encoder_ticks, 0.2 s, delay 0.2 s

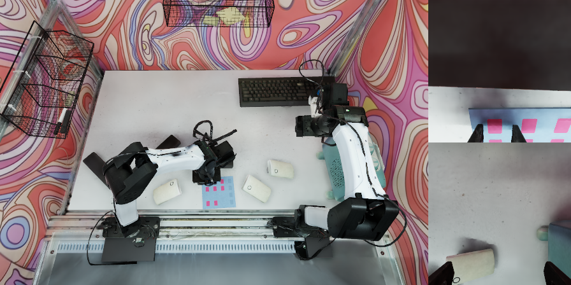R joints -4 75 73 -65 -1 -4, 293 -321 208, 40 0 -92, 0 -100 0, 80. L joints -58 107 66 -49 0 -60, 172 34 18, 0 0 -100, 6 -100 0, 23. Camera -142 -2 945, 46 1 -89, 0 -100 -1
2007,2897,2877,1310,2031,2001,80,1387,3262,2794,1495,2048,1366,23

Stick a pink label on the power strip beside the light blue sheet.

2007,2897,2877,1310,2031,2001,80,1391,3260,2778,1505,2044,1369,24
